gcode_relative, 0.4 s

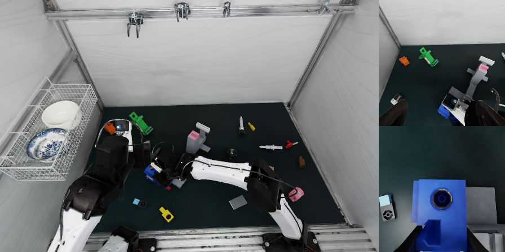R 261 195 87, 31 46 -83, 81 -58 -2, 48. L 251 253 338, 88 -5 -47, -5 -100 0, 89. Camera -129 82 875, 64 -2 -77, -4 -100 -1

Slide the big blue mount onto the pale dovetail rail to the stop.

T1 G91 G1 X-3.6 Y2.2 Z0.3 A0.0 B0.0 C0.0 S35.2
